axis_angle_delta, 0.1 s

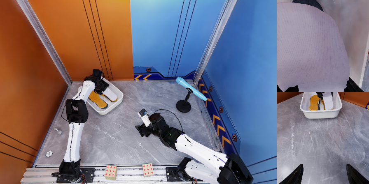R 245 -73 154, 60 56 -57, 68 -73 0, 75. L 608 226 60, 46 -12 -88, 64 -64 43, 62. Camera -129 -56 878, 65 0 -76, -1 -100 -1

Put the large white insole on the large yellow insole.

right position: 0.0 0.0 0.0; rotation: 0.42 -0.51 0.75 0.1; gripper: 7.6
left position: -0.4 0.3 -0.5; rotation: 0.30 0.89 0.34 1.4; gripper: 4.2
